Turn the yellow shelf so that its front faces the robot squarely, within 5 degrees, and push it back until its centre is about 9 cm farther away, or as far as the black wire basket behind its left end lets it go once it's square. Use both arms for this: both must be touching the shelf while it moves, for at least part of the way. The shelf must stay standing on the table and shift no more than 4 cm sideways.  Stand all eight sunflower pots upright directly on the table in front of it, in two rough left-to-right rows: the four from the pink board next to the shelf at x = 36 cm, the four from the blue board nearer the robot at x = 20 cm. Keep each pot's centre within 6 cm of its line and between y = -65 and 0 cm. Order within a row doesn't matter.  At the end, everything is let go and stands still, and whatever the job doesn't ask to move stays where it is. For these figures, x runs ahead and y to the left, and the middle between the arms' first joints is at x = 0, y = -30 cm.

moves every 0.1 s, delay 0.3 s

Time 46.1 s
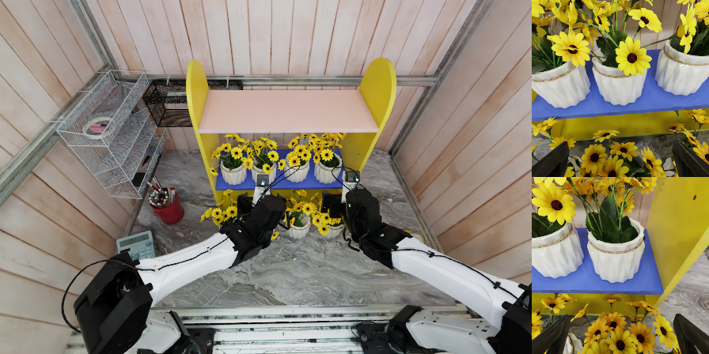C550 R558651359501542591600496501094 L498649357501540591600505496093

R492484503503497503500 L501492504501499497500
R493485502503497502500 L501492504501499497500
R494486502503498502500 L501492504501499497500
R494486502503498502500 L501492504501499497500
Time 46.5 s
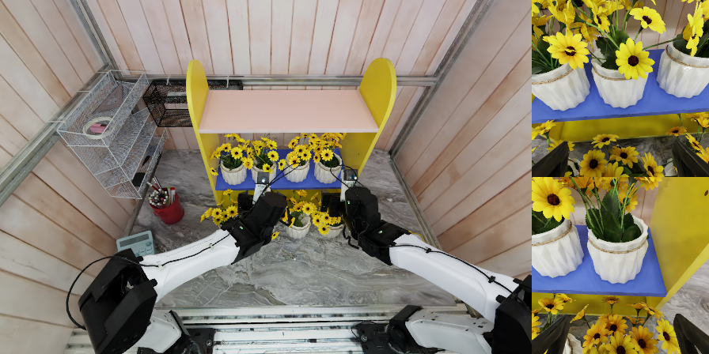C550 R558652360500543590600495502094 L498649358501541591600505497093

R494487502502498502500 L500493504501499497500
R496490501502498502500 L500496502
R498495500
R499499498
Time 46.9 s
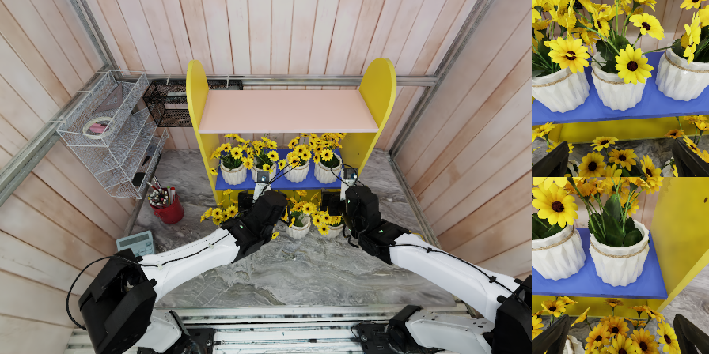C550 R558650360499542591600496503094 L499648359501540591600503497093

R500499498
R501499498
hold
R501502499
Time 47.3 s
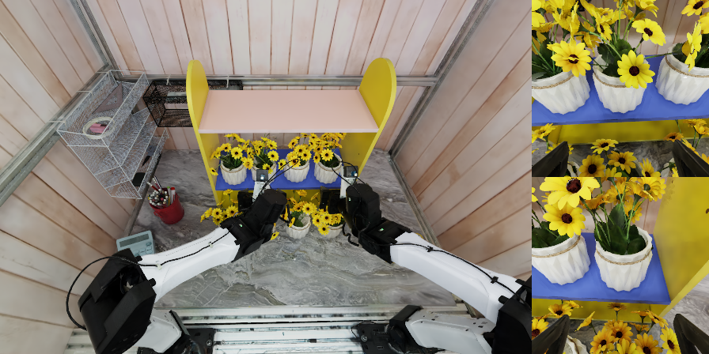C550 R557648361497541591600498505094 L498647359501540592600502498093

R500503499
R500503499
R501503500
R501503500
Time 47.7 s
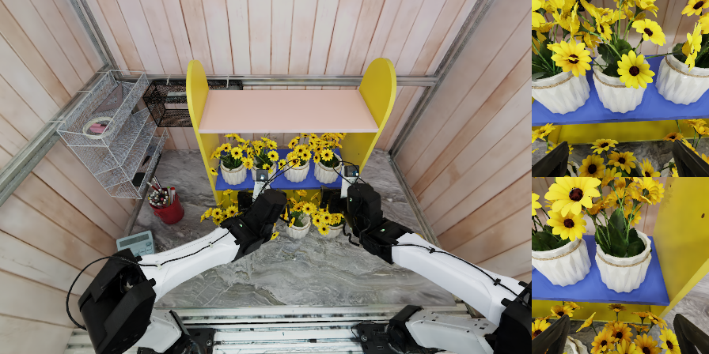C550 R557647361497540592600498505094 L498647359501540592600502498093

R501503500
R500503499
R500506511496501499500 L500502512497500500500
R499508522494501499500 L500504524495499500500
R497510536491501499500 L499507537492499500500
R497509543490501499500 L498511541490499501500
R496507544491500500500 L499513540490500501500
R496507543491500500500 L501513539490501501500
R497507540493500500500 L501512537492501501500
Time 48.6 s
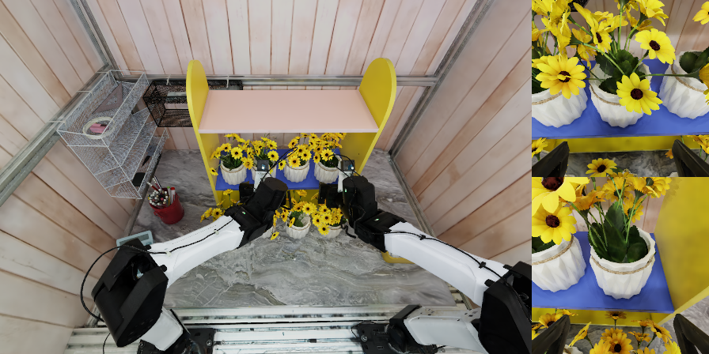C550 R556650370499547588600496503094 L499647370499545589600501501093

R497506539495499500500 L500510536494502501500
R498506530497499500500 L499508527496502501500
R498504523 L499507519497502502500
R498503516 L500505512498502502500
